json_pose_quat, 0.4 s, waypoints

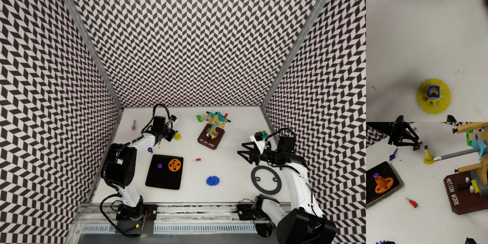R 242 -227 212, 50 79 -35, 78 -59 -20, 56. L 433 139 100, 60 -41 -69, -60 -80 -5, 35. Camera -120 56 881, 63 1 -78, 0 -100 -2
{"right": {"position": [0.242, -0.227, 0.212], "rotation": [0.328, -0.759, -0.313, -0.468], "gripper": 0.056}, "left": {"position": [0.433, 0.139, 0.100], "rotation": [0.101, 0.868, -0.301, 0.381], "gripper": 0.035}}

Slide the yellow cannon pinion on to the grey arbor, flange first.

{"right": {"position": [0.242, -0.227, 0.211], "rotation": [0.328, -0.758, -0.314, -0.468]}, "left": {"position": [0.427, 0.133, 0.088], "rotation": [0.122, 0.876, -0.296, 0.361]}}
